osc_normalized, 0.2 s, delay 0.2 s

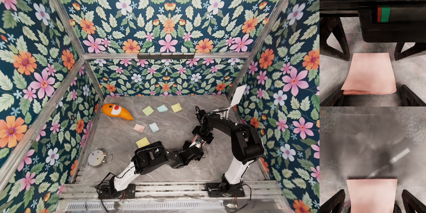R 301 -224 25, -1 0 -100, -66 -75 0, 86. L 255 -187 13, 66 -58 -47, -66 -75 -1, 86. Camera -122 62 893, 64 0 -77, -1 -100 -1

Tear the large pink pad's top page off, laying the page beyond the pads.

[0.000, 0.000, 0.000, 0.000, 0.000, 0.000, -0.82, -0.004, 0.000, -0.001, 0.000, 0.000, 0.000, -0.82]
